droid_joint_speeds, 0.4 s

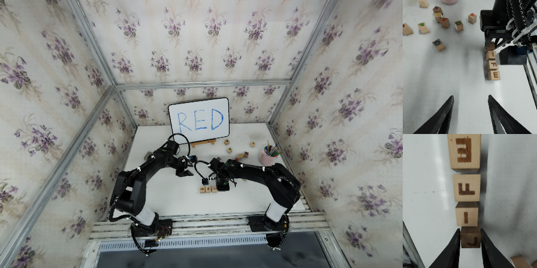R joints 47 100 60 -47 -5 -41, 193 -66 35, 0 11 -99, 100 0 0, 29. L joints -19 92 59 -42 42 66, 268 97 116, -1 -70 -72, -100 0 2, 52. Camera -141 53 910, 66 -2 -76, -4 -100 0

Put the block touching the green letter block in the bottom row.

[0.00, -0.01, -0.01, 0.00, 0.00, 0.00, 1.00, 0.00, 0.00, 0.00, 0.00, 0.00, 0.00, 0.43]
